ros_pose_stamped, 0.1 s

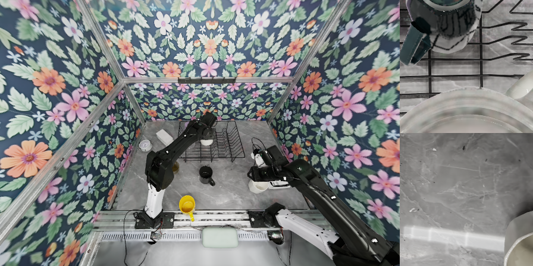R 175 -207 186, 28 22 -93, 9 -98 -20, 36. L 434 23 182, 50 -15 -85, -2 -99 16, 86. Camera -48 64 801, 63 0 -77, -1 -100 0
right_pose: {position: {x: 0.1748, y: -0.2069, z: 0.1862}, orientation: {x: -0.983, y: -0.029, z: -0.146, w: 0.106}}
right_gripper: {position: 0.0361}
left_pose: {position: {x: 0.4338, y: 0.0235, z: 0.1818}, orientation: {x: 0.963, y: 0.013, z: 0.257, w: 0.081}}
left_gripper: {position: 0.0858}

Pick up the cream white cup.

right_pose: {position: {x: 0.1567, y: -0.2303, z: 0.1730}, orientation: {x: -0.994, y: -0.043, z: -0.098, w: 0.031}}
right_gripper: {position: 0.0363}
left_pose: {position: {x: 0.4394, y: 0.0424, z: 0.1684}, orientation: {x: 0.970, y: -0.001, z: 0.242, w: 0.004}}
left_gripper: {position: 0.0452}
